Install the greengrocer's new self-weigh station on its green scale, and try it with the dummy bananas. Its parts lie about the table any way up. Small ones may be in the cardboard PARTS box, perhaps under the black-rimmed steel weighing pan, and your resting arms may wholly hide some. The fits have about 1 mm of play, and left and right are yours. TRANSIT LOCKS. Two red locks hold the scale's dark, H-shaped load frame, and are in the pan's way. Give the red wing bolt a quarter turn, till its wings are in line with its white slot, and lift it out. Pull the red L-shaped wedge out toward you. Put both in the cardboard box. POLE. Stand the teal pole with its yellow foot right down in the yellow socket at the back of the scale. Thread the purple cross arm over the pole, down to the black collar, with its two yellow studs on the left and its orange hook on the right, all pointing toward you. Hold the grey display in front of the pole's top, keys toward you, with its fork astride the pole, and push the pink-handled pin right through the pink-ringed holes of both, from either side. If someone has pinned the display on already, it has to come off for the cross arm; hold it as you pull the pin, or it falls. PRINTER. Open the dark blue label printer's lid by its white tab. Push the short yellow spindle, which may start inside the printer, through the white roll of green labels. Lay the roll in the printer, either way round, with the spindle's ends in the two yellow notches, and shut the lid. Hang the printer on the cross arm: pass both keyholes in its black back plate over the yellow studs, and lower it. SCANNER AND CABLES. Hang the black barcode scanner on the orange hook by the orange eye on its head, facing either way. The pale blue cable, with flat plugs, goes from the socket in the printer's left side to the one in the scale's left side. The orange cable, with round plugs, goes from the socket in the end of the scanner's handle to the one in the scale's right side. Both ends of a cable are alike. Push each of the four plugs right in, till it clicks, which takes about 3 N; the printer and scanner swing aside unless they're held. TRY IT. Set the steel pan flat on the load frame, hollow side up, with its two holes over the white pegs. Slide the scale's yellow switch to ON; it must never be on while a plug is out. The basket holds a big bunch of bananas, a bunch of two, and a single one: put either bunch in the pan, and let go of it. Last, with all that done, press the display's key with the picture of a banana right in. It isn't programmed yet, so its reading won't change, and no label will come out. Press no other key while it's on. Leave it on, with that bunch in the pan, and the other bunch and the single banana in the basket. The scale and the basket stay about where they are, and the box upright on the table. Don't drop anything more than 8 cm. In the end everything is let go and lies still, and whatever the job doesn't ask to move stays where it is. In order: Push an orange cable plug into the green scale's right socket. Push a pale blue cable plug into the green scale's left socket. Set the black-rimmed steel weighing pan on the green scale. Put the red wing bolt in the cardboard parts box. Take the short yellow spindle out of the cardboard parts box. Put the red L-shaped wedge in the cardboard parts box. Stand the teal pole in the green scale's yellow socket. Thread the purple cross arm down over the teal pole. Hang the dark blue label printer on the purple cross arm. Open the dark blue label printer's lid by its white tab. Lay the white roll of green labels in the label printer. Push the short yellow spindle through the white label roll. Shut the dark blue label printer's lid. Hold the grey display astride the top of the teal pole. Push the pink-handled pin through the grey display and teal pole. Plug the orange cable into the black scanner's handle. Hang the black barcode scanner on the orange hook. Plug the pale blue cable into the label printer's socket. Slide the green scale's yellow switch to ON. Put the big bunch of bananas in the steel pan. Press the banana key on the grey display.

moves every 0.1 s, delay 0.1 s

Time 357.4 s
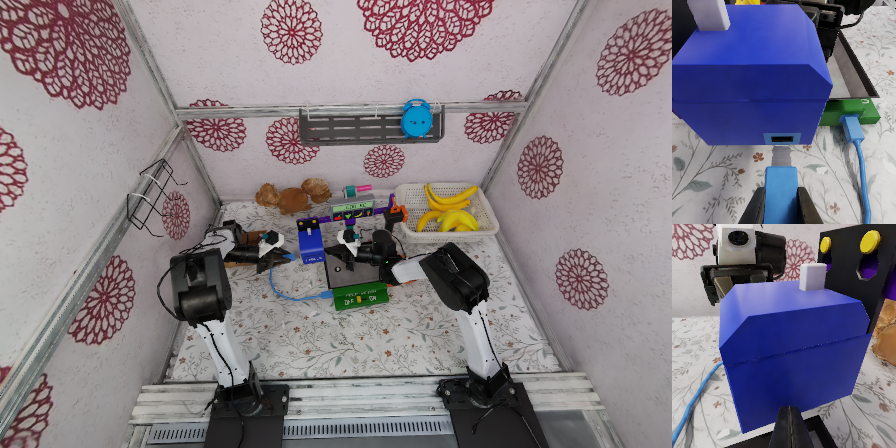C549 R490683382403510521520492598000 L462685376588544516515507401020

L502502500
L502504499
L502506498
L502506498
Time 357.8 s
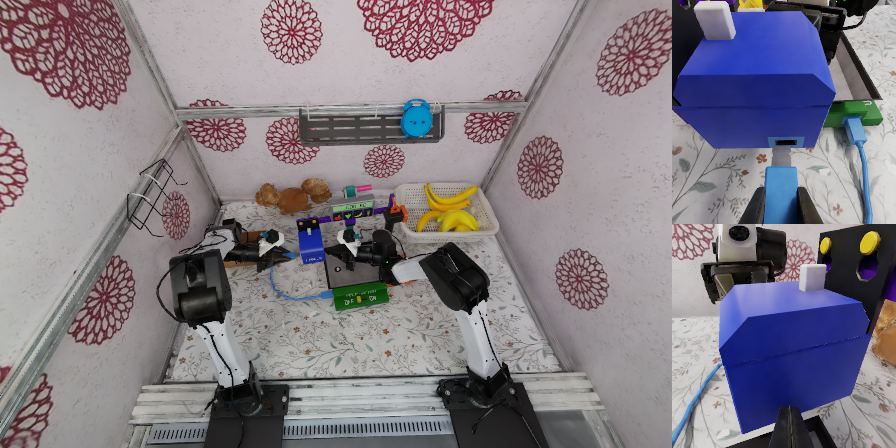C549 R490683382403510521520492598000 L462684377588545517515508402020

L501506497
L501504498
L500502499
hold
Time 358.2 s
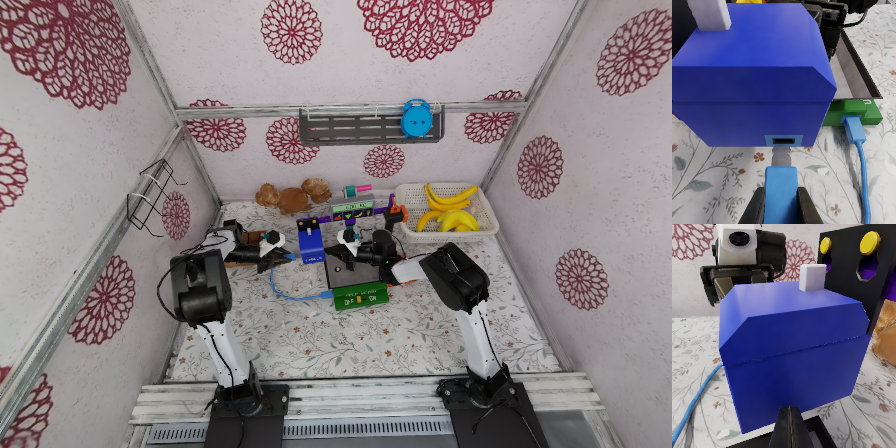C549 R490683382403510521520492598000 L463686376588545517515507401020

hold
R498500500 L502501499
R497500500 L504500499
R497501500 L505500500
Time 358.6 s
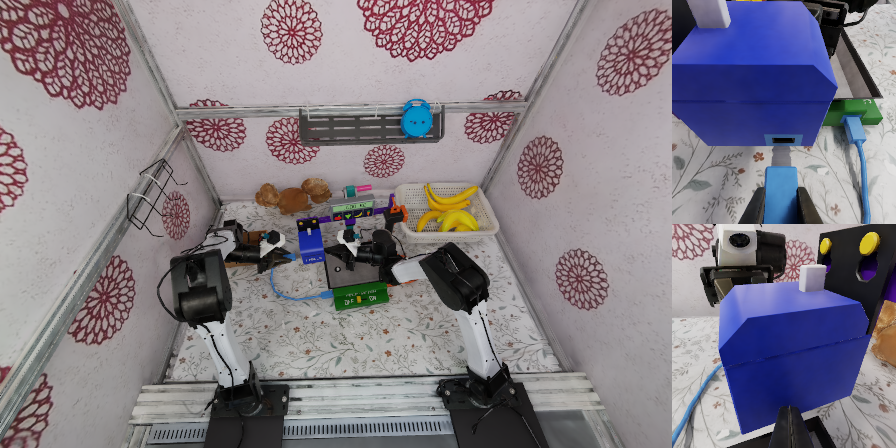C549 R490682382403509521520492598000 L463686376588545517515506401020

R498502500 L504498501
R498503499 L503497502
R498502499 L503497502
R498501498 L503498501
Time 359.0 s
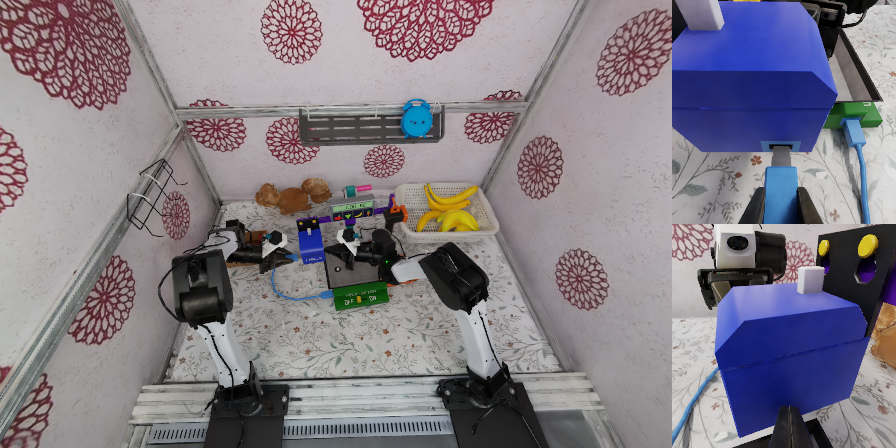C549 R490682383403509521520492598000 L464686376588545516515506401020

R499501498 L504498501
L504498501
L504499502
L502499501
